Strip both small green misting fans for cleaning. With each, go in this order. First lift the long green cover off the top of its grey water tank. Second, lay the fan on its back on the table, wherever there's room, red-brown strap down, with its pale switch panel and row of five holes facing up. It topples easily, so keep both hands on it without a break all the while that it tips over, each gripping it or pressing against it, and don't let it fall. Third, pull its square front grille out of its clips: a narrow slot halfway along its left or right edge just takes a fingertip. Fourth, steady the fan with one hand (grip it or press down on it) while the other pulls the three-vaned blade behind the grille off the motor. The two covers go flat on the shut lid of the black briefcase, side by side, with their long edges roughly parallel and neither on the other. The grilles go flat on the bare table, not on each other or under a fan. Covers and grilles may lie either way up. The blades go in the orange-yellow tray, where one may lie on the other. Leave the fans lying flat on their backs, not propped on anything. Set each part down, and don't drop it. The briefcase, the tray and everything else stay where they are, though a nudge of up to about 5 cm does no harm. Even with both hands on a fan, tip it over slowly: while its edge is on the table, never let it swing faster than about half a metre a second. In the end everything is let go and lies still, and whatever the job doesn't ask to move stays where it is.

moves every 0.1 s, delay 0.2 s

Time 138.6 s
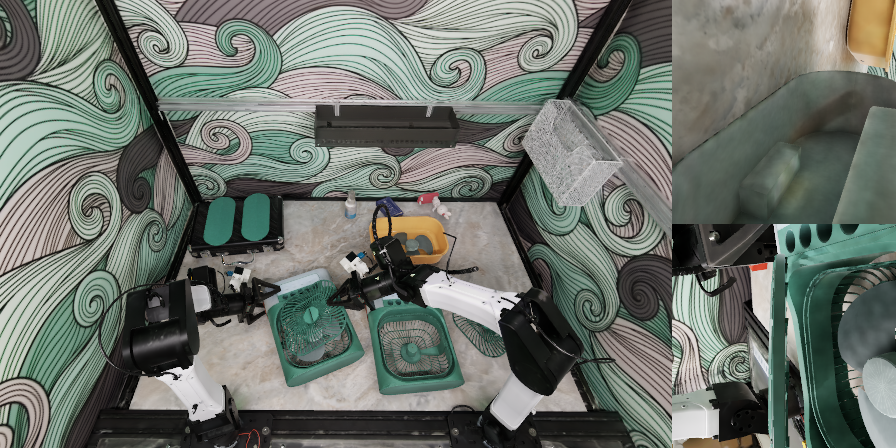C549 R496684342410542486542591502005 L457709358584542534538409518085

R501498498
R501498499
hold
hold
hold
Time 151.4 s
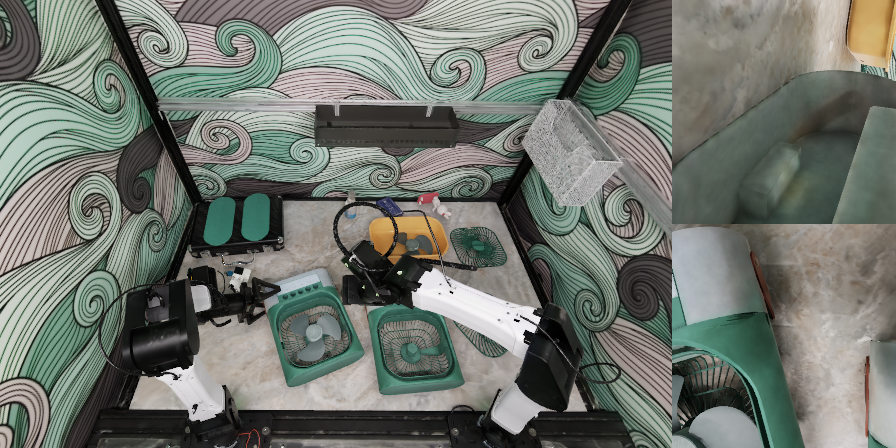C549 R509686349473588538596523515061 L457709358584542534538409518085

R481511474493486483500
R483510474493486482500
R485509475493487483500
R496509480494490485500
R502510482494491485500
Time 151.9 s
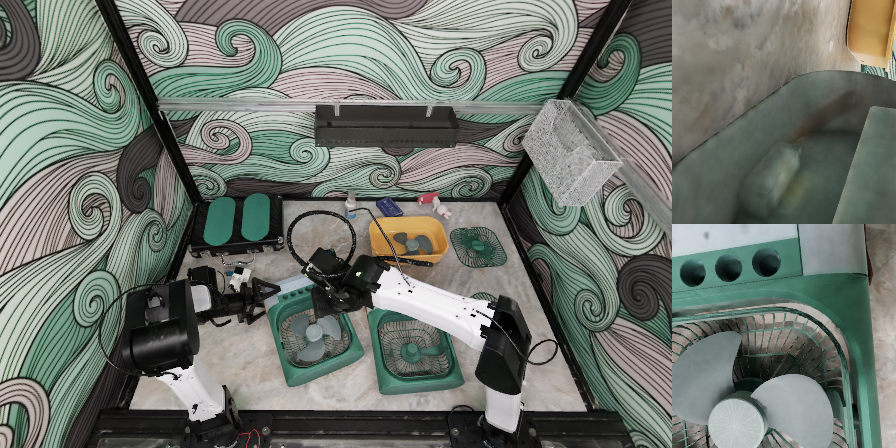C549 R493687342476593529594514532061 L457709358584542534538409518085

R505509484495492486500
R502508485495492487500
R503509484495493487500
R507509486495494488500
R509508488495495488500
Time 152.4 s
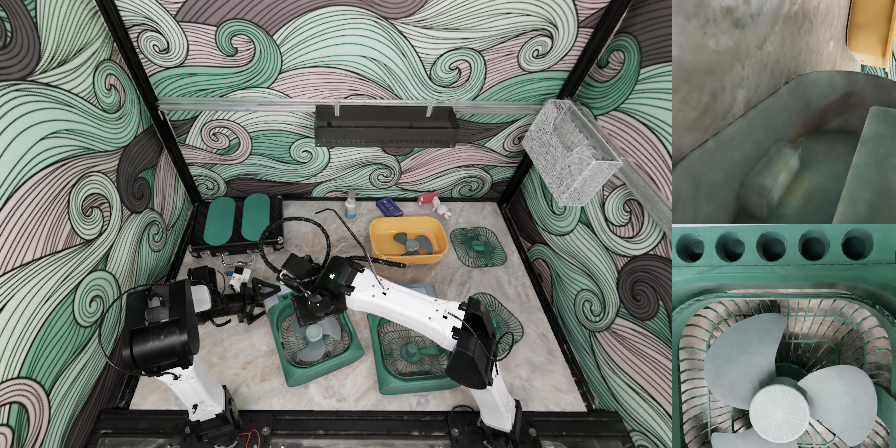C549 R486687338481595525591508541061 L457709358584542534538409518085

R511508489496495489500
R509507489496495490500
R509508488496495490500
R509507490496496490500
R511508491496497491500
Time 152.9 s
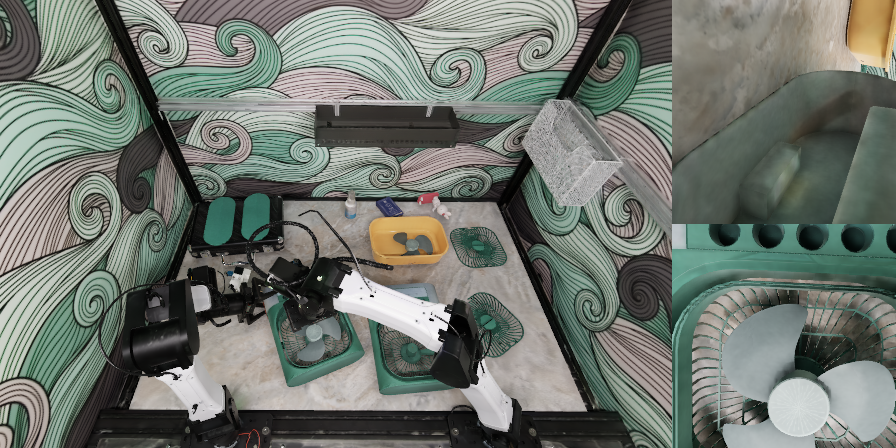C549 R483688336483596523589505545061 L457709358584542534538409518085

R514508492496498491500
R516508493496498491500
R515507494497498492500
R514507494497498493500
R514507494497498493500
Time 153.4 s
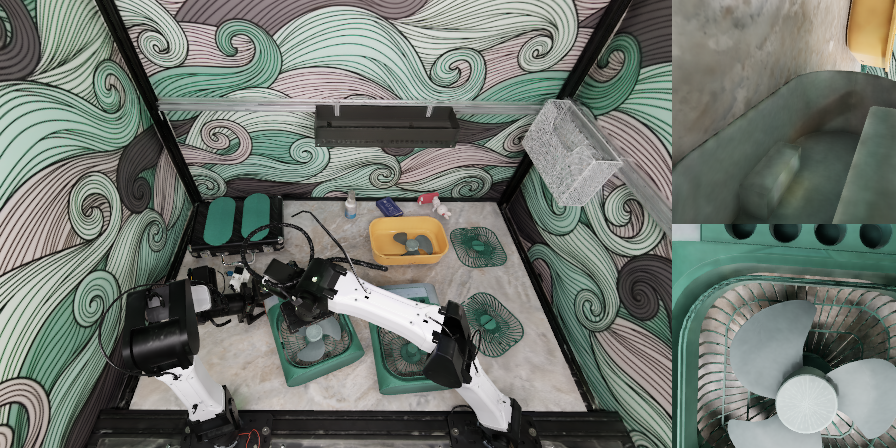C549 R482688335484596522589504546061 L457709358584542534538409518085

R513506494497499493500
R511506495497499494500
R507505497498500496500
R503504499
R500502500
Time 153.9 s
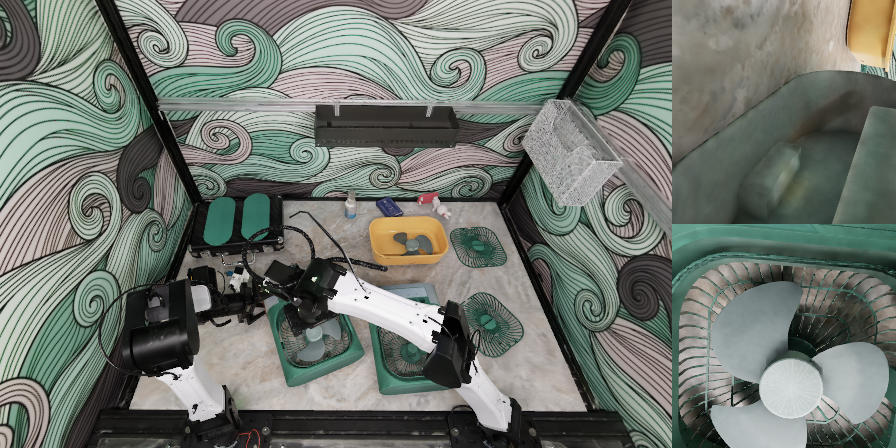C549 R485689334490598520588499547061 L457709358584542534538409518085

hold
hold
hold
hold
hold
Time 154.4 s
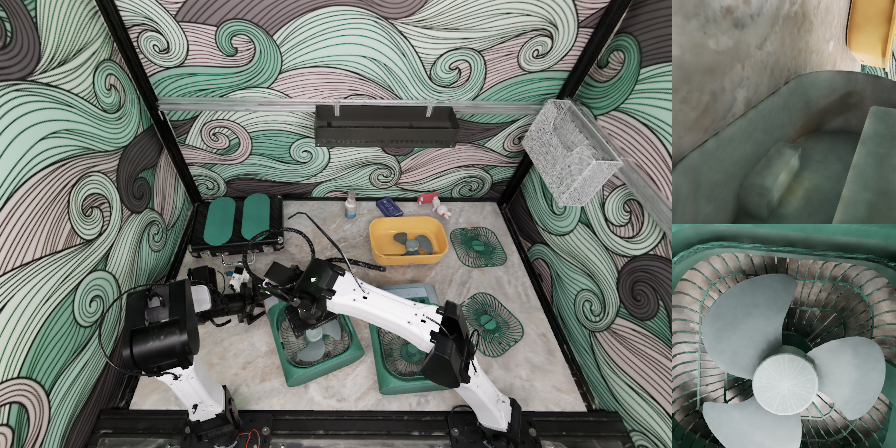C549 R486690333491598519588499547061 L457709358584542534538409518085

hold
R499514502
R499526503500499501500
R499533504
R494521505502499505500
R490509506503499508500
R490503506504499508500
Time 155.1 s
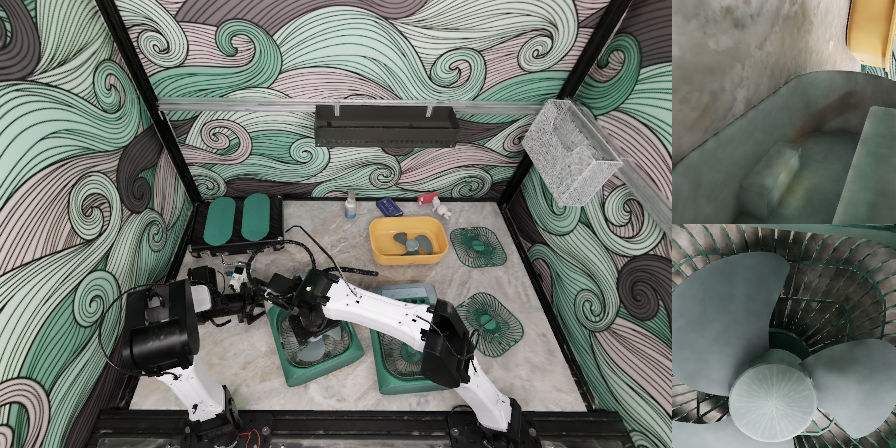C549 R488702332497599516588495548061 L457709358584542534538409518085

R492499506503499507500
R493495505503500507500
R494494505503500506500
R495494504503500506500
R496494504503500505500
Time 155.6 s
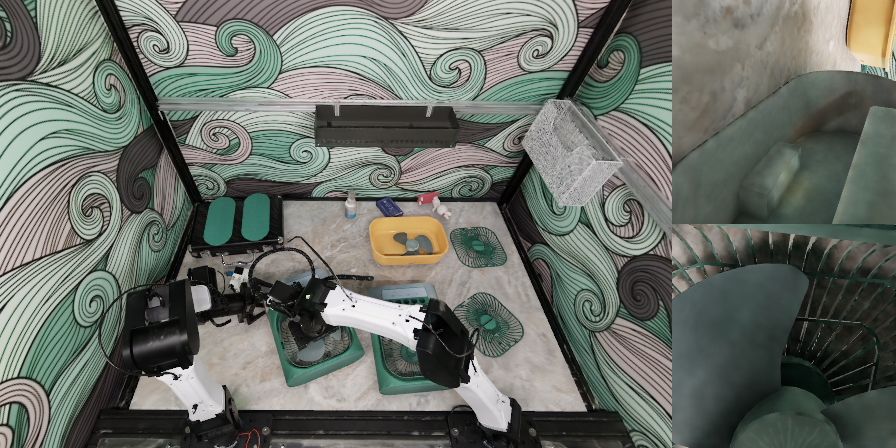C549 R487709333494598517587497548061 L457709358584542534538409518085

R496494504502500505500
R496492504502500505500
R497492504502500505500
R497492504502500505500
R496492503502500504500
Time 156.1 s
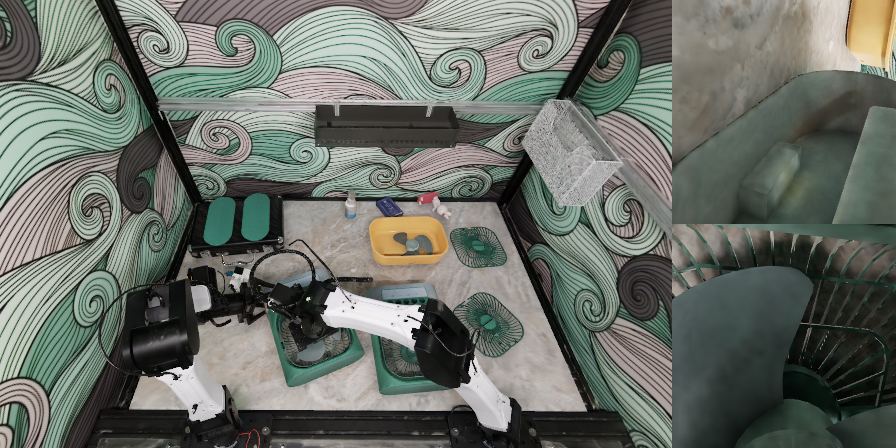C549 R486710333494598517587497548061 L457709358584541534538409517085

R496492503502500504500
R497492504502500504500
R497492504502500504500
R497492503502500504500
R497493503502500503500
R497493503
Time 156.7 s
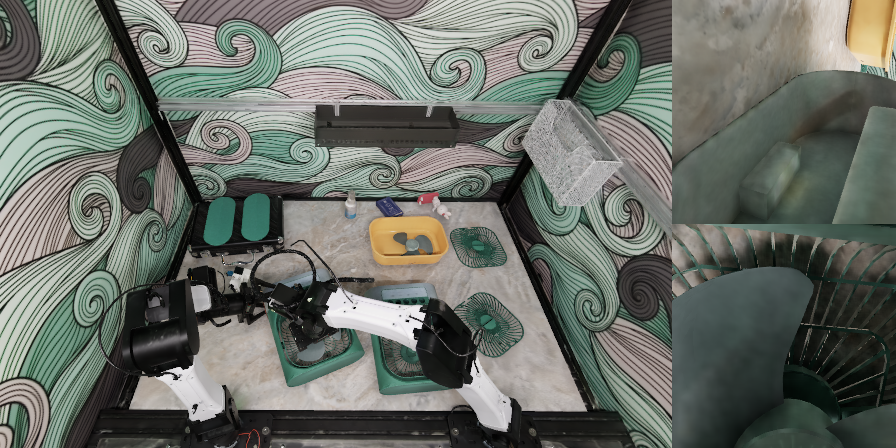C549 R486710333492598518587498548061 L457709358584541534538409517085

R498494503
R498494503
R500495501
R502497500
R502498499
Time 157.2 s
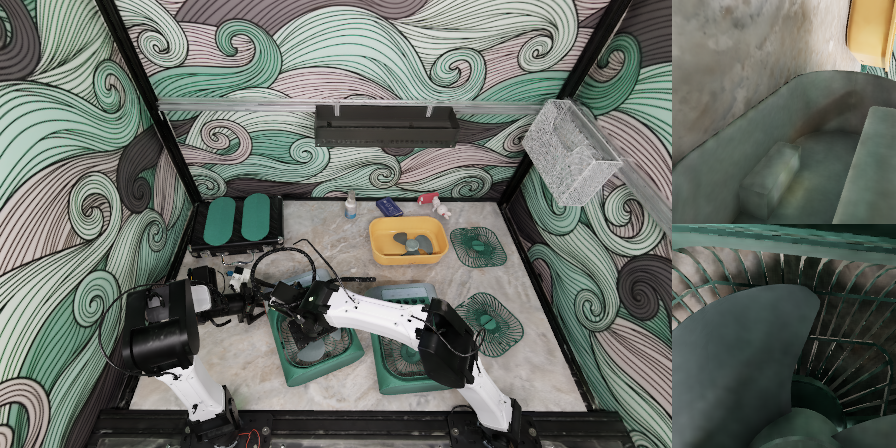C549 R485709334489598519588500548061 L457709358584541534538409517085

R502499499
R502499499
R502499499
hold
hold
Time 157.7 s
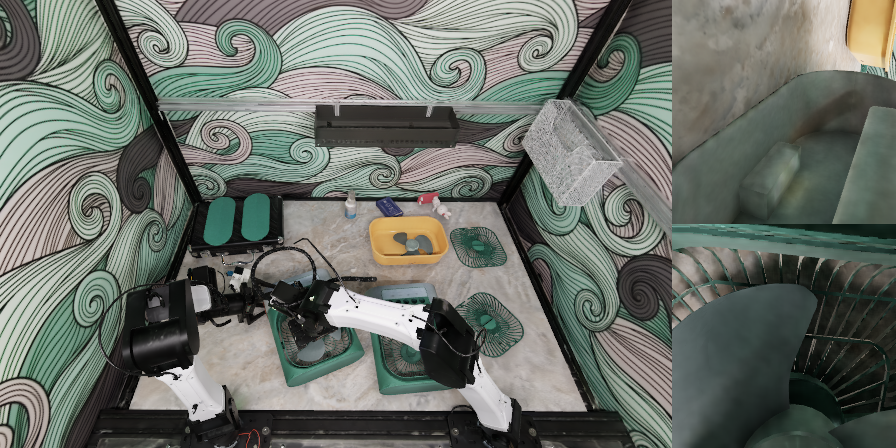C549 R486709334490598519588500548061 L457709358584541534538409517085

hold
hold
hold
hold
R500501500500500500492
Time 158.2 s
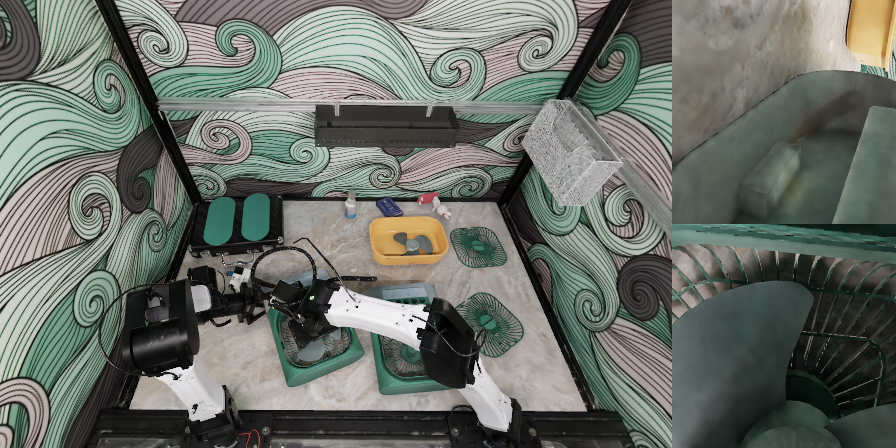C549 R486708334490598519588500548061 L457709358584541534538409517085

R500501500500500500492
R500501500500500500484
R500501500500500500484
R499501500500500500484
R497501500499500502484
R497501500499500502492
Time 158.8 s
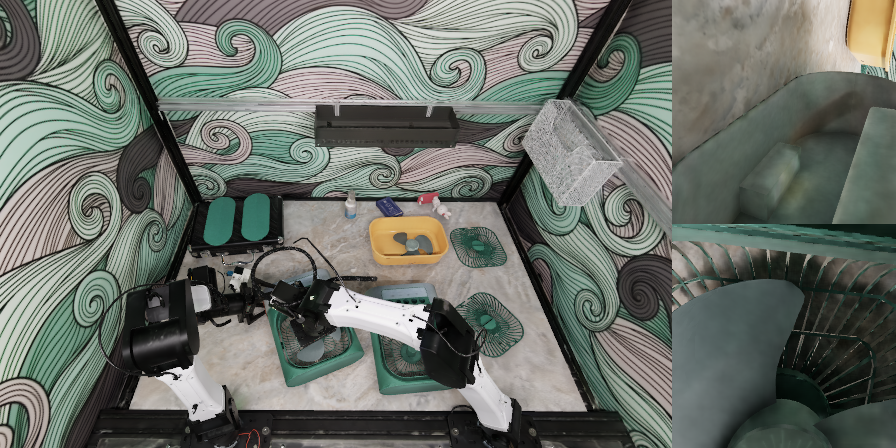C549 R486708334491598519587498549042 L457709358584542534538409517085

R497501500499500502492
R497486499499500502492
R497471499
R497449499
R498433499
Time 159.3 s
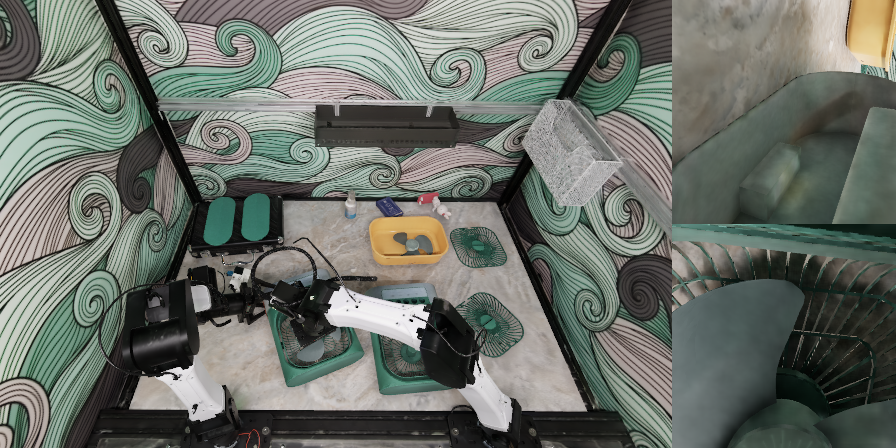C549 R486707334491598519587498549042 L457709358584542534538409517085

R506455496498500497490
R516487493496500492490
R520517491494501487490
R517524492494500488490
R512522495495500490490
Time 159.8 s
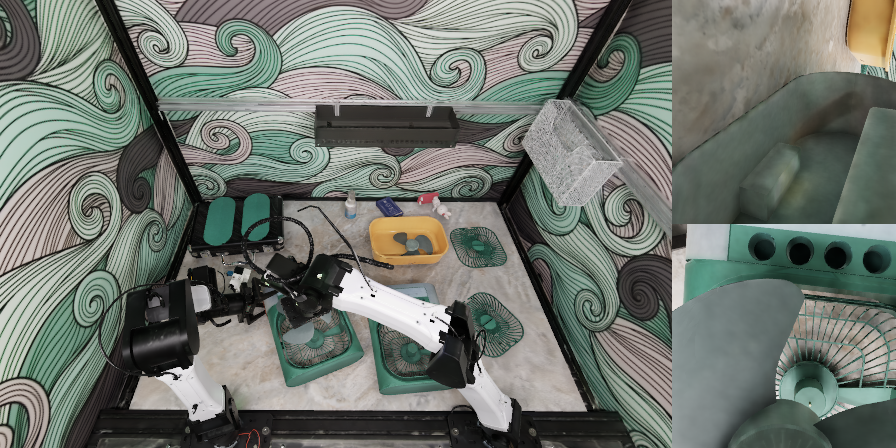C549 R482684335481596523587505549042 L457709358584542534538409517085

R509521497496500492490
R507519497497500493490
R504512498498500496490
R502505499
hold
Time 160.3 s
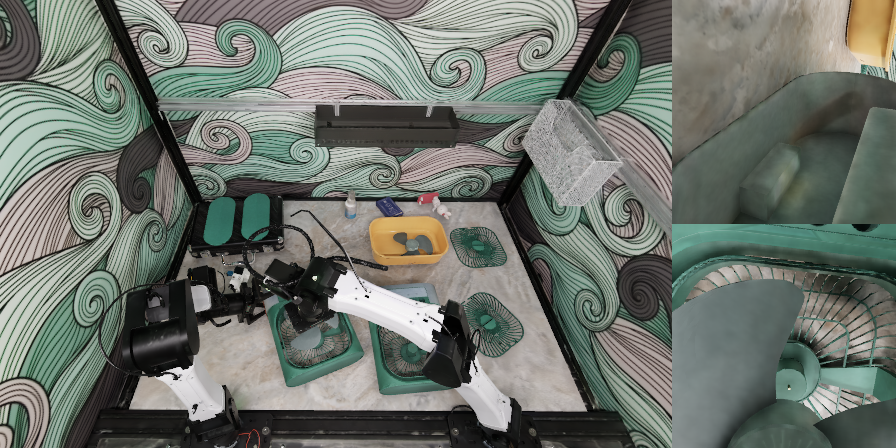C549 R485689334490598519587500549042 L457709358584542534538409517085

hold
hold
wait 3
R500497502500492500490 L500498500500500500514
R500495502500485500490 L500497500500500500509
R503492507500478500490 L500497500500500500506
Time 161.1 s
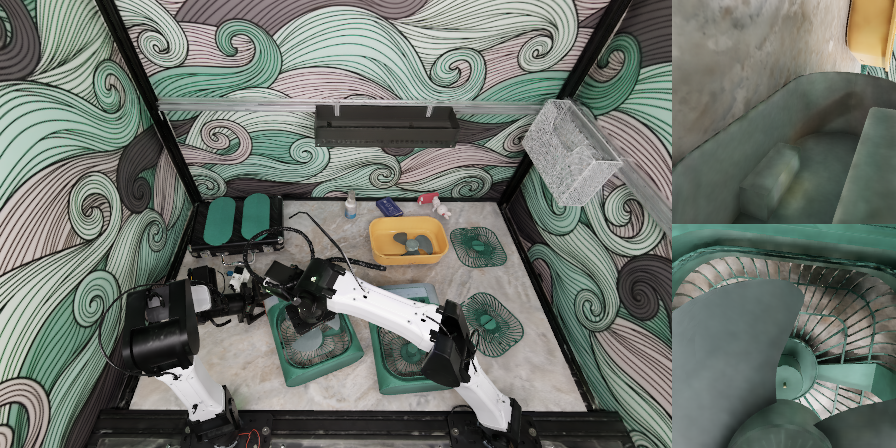C549 R485690334490598519587499550042 L457709358584542534538409518087

R506489511500474501490 L500496501
R512483521502477503490 L499495501
R517477529503481504490 L498495500
R517470531504485506490 L498495500
R518466532506492507490 L495494499
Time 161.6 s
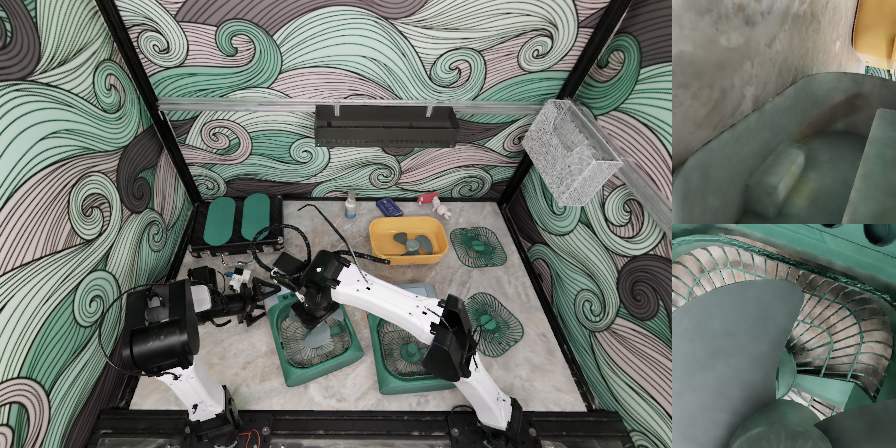C549 R490691340490599513573499568042 L457710357584543533538410520093

R520466531506498507490 L492493498503501500500
R521466531506502508490 L489493497504501500500
R514471522505501507490 L491493499504501499500
R516474522505504506490 L490489499505501499500
R518476524505507506490 L489486499505501498500
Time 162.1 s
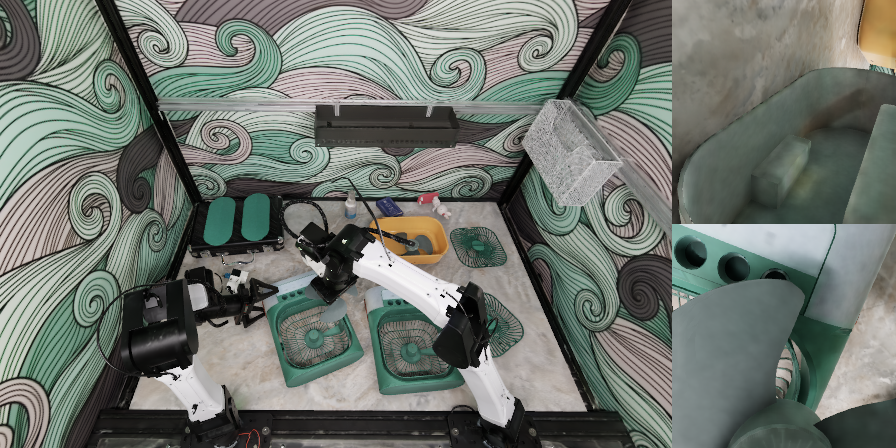C549 R500685354487598516573499568042 L455710356583545533539411522093

R523474528505510506490 L487482498505501498500
R518475522505508506490 L491484499506502498500
R520475524506509505490 L492476498505502498500
R521475525506510505490 L492467497505502498500
R525475530506512506490 L489458498505501498500
